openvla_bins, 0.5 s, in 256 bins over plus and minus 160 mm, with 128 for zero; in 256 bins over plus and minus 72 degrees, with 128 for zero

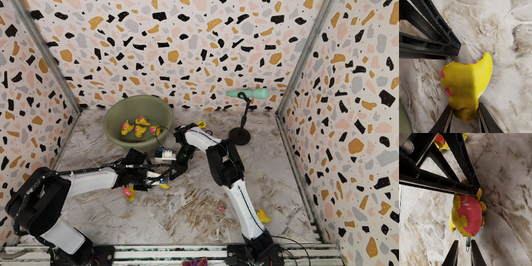R -123 193 935, -49 84 22, -8 -30 95, 15. L -201 206 928, 37 30 88, -10 95 -28, 30. Camera 876, 3 -65 -76

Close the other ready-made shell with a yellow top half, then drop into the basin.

178 124 120 139 148 125 44 124 121 110 123 124 127 0
